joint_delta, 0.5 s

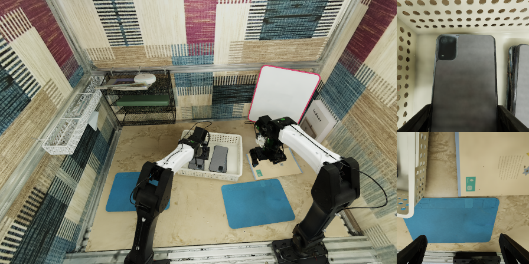R joints 10 100 89 -78 0 10, 318 -249 152, -2 -1 -100, 0 -100 1, 92. L joints -32 127 100 -32 -9 -12, 474 32 72, 49 -14 -86, -30 -95 -1, 76. Camera -72 88 879, 65 -7 -76, -14 -99 -2

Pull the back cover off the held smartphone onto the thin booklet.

R564497555469432662500 L387229206636392517483
